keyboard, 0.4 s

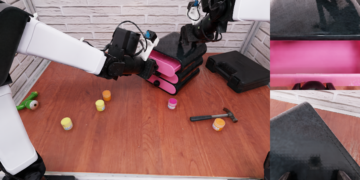R 216 302 624, -17 71 69, 97 0 24, 56. L 62 350 512, 61 47 64, 72 0 -69, 31. Camera 502, -1 68 73, 100 1 0

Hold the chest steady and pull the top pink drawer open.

R> x1 L> a19 s22 x9
